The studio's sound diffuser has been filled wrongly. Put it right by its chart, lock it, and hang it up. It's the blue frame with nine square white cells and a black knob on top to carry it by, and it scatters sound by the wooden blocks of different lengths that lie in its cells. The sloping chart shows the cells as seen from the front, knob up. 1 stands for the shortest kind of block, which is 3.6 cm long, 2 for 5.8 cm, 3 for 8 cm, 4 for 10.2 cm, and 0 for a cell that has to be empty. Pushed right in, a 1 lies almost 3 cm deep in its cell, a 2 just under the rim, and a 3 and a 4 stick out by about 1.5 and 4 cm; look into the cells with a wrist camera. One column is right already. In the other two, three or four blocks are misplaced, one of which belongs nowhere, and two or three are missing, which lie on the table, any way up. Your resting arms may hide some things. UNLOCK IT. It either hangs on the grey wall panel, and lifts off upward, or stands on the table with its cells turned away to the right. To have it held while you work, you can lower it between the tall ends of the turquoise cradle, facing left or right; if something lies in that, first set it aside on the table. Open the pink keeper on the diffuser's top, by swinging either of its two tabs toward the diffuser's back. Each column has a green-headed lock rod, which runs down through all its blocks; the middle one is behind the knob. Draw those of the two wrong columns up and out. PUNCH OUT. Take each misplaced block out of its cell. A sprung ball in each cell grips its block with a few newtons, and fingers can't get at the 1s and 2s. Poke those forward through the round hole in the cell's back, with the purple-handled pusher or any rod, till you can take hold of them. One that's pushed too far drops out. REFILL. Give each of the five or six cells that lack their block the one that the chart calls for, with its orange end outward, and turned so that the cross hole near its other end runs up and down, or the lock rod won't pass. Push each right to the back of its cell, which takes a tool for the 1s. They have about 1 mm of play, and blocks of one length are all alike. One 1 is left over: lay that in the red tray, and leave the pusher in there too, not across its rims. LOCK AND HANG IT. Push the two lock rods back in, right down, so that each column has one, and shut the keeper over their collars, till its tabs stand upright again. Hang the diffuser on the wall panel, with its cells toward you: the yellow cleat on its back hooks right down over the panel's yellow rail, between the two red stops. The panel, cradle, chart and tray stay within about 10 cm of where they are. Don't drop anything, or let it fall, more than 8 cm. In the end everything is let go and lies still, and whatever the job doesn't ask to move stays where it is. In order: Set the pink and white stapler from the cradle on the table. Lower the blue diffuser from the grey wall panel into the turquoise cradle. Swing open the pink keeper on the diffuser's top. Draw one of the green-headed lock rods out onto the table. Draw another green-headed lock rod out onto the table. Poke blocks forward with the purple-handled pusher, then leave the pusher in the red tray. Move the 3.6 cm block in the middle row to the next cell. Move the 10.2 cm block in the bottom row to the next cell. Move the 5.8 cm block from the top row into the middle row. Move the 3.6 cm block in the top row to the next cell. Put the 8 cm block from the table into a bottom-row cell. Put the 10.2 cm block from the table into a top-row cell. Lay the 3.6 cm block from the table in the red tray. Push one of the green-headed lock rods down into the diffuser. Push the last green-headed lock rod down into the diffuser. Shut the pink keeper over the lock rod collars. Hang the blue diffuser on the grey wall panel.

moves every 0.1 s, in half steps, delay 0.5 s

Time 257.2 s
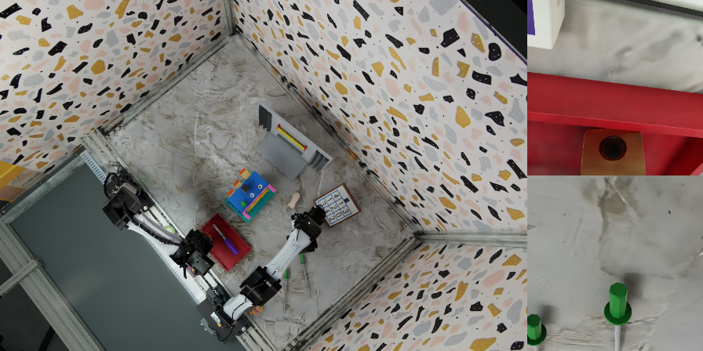C581 R537861235507590456598502519035 L447870247521594526419502559041

R514522496505498496500 L487468502502500504500
R519544488505498496500 L488440493497498501500
R523560476505498496500 L491416488492496498500
R521556480505498496500 L498410487478488490506
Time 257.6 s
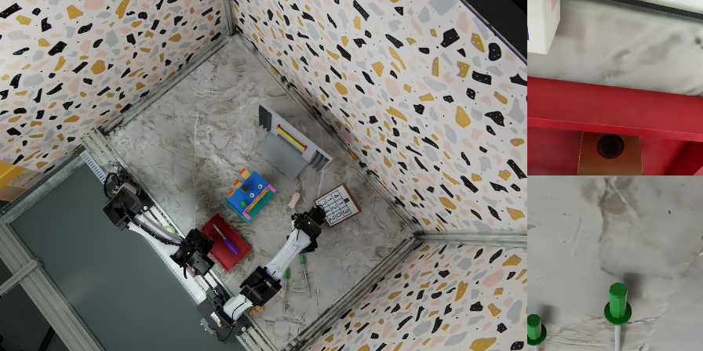C581 R537861235507590456598502519035 L447870247520594526419501559042

R520550486506498494500 L504408493463480484506
R518536497506496494500 L506406510442466476500
R514528499503496495500 L510406527426452472500
R512518500 L512398544411440465500
